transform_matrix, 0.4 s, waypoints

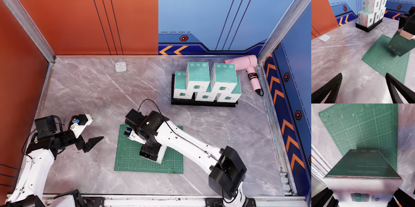R 220 2 116, -1 -1 -100, 94 -34 -1, 81. L 287 246 133, 50 -71 -51, -82 -58 1, 93. Camera 6 -14 950, 44 1 -90, 1 -100 -1
right matrix: 0.338 0.941 -0.011 0.220 0.941 -0.338 -0.012 0.002 -0.015 -0.006 -1.000 0.116; gripper: 0.081
left matrix: 0.299 -0.816 0.495 0.287 -0.409 -0.579 -0.706 0.246 0.862 0.009 -0.506 0.133; gripper: 0.093

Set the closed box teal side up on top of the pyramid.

right matrix: 0.434 0.881 0.186 0.248 0.883 -0.458 0.106 -0.013 0.179 0.118 -0.977 0.136; gripper: 0.075
left matrix: 0.299 -0.816 0.495 0.287 -0.408 -0.578 -0.706 0.246 0.862 0.010 -0.506 0.134; gripper: 0.094
